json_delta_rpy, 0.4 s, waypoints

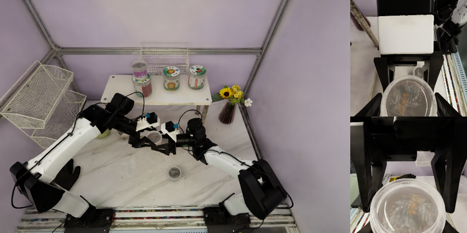R 241 11 263, 0 100 -8, 100 0 -1, 58. L 242 16 297, -1 -76 -65, -100 1 1, 69. Camera -133 -60 885, 64 -2 -77, -2 -100 1

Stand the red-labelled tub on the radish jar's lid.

{"right": {"position": {"x": 0.0, "y": -0.1, "z": 0.0}, "grip": 0.60}, "left": {"position": {"x": 0.0, "y": -0.1, "z": 0.0}, "rotation": {"roll": 0.0, "pitch": 0.0, "yaw": -0.1}, "grip": 1.00}}
